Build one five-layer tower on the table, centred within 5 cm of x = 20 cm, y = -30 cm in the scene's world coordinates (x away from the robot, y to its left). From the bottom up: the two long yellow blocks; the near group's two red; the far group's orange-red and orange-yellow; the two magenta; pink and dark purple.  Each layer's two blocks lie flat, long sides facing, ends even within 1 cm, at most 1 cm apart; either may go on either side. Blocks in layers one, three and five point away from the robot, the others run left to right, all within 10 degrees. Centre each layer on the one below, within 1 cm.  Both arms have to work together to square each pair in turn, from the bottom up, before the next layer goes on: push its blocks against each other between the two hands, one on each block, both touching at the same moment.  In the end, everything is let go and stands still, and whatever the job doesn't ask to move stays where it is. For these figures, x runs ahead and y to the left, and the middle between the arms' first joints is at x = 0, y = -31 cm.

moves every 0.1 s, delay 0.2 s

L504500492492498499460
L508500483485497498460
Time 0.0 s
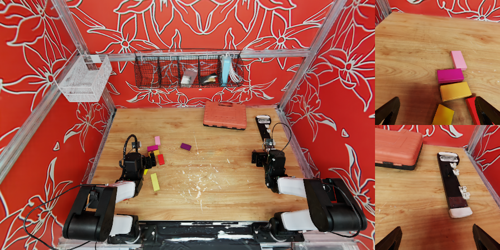C551 R597701366518546587598484488093 L440701363494549587599494511094

L511497477479495497476
L511497474477493496500
L508506469472492496500
L506513463469491497500
L505512460468491497500
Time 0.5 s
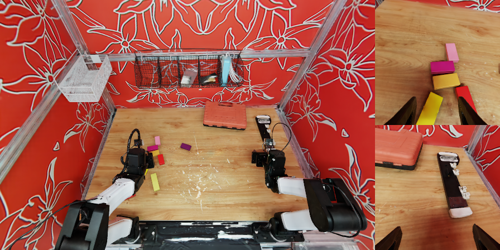C551 R597701366518546587598484488093 L445698359495562578599492513052

L506507460469492497500
L506506461470492497500
L507506460470492497500
L509508459469493497500
L510507458469494497500
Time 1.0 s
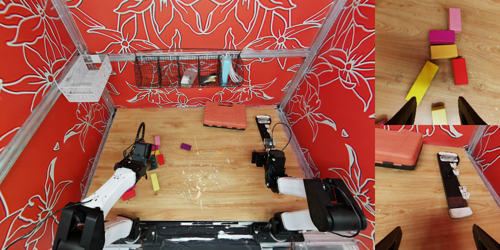C551 R597701366518546587598484488093 L450699349494585553597493522052

L511505459470494496500
L510504460472495496500
L507502467477495497500
L505504472479496497500
L505506477481496497500
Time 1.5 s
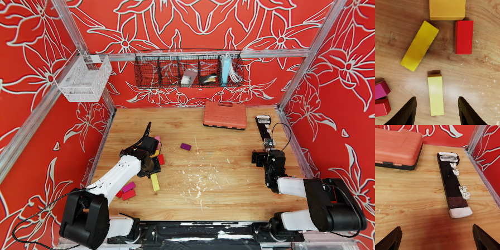C551 R597701366518546587598484488093 L454701338497597522596497529052

L505506480483497497500
L504504482485497498500
L502503487490498499500
L501504491493498500500
L499506493496499500500
